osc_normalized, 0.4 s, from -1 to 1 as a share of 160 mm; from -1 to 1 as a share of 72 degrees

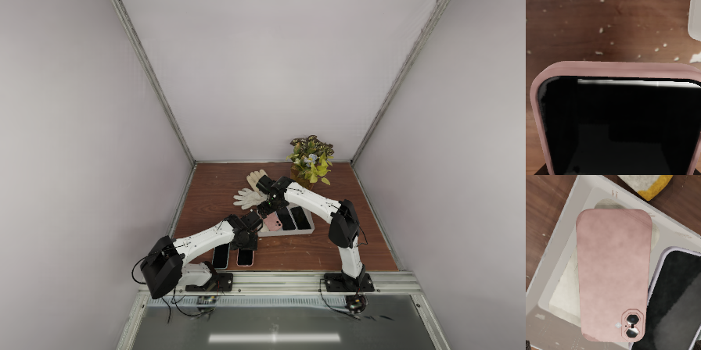R 293 28 127, 15 11 -98, 52 -85 -2, 94. L 139 150 63, 3 -6 -100, -3 -100 6, 75. Camera -132 59 893, 65 1 -76, 0 -100 -1

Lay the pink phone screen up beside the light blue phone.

[0.002, -0.001, -0.004, -0.003, 0.000, -0.001, -1.00, 0.005, -0.002, -0.067, -0.001, -0.004, 0.001, -0.18]
